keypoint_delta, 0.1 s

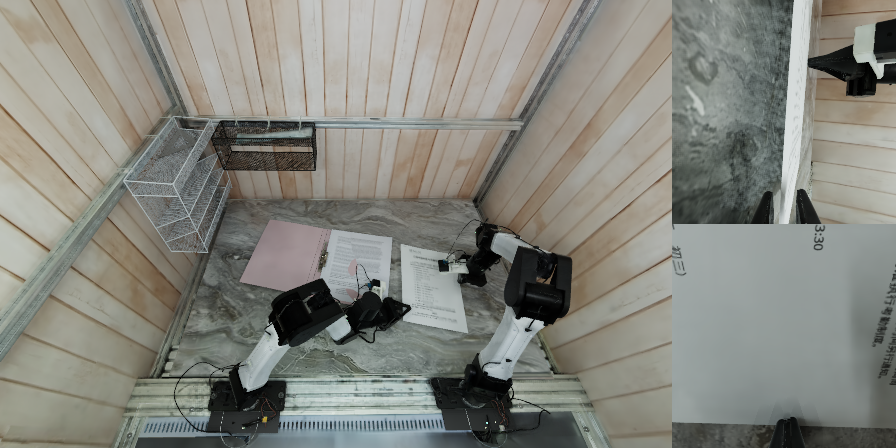R 445 862 467, -12 99 1, 12 1 99, 0. L 229 846 358, 91 29 30, 29 -96 5, 15. Camera 876, 0 76 65, 100 -1 0

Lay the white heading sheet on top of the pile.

R499511498501499498501500498 L494501499501482499511466503
